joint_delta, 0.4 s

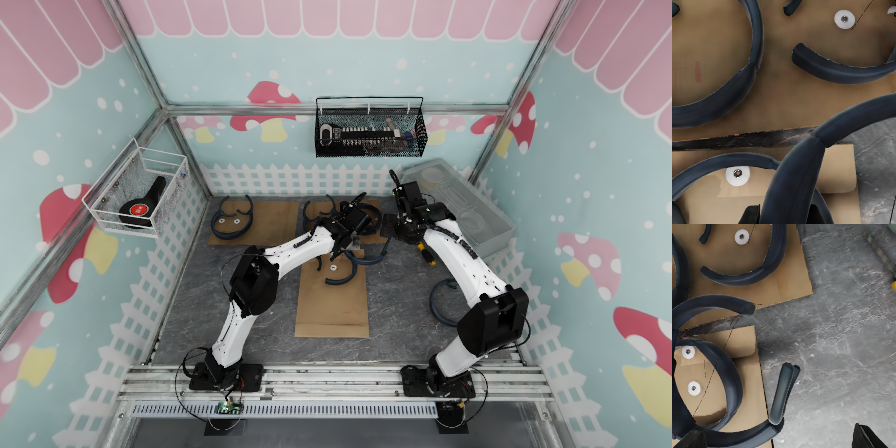R joints 20 93 92 -60 5 29, 374 -183 226, 48 9 -87, -14 -97 -18, 69. L joints -46 125 109 -45 -21 -39, 418 -31 118, 57 -5 -82, -2 -100 5, 20. Camera -151 -6 914, 63 1 -78, 2 -100 1

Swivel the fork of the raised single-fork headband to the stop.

R518547548477500527501 L518452466477475481480
